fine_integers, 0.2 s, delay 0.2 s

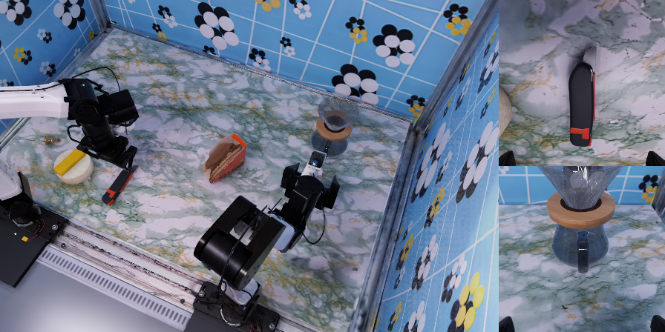R 376 -360 108, 94 0 -35, 0 -100 0, 92. L 199 140 109, -1 1 -100, 0 -100 -1, 92. Camera -190 -422 1011, 49 21 -85, 40 -92 0
37632,-36005,10775,25815,82,17872,9187,19909,14013,10896,-31340,49,208,9198

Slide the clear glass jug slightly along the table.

done
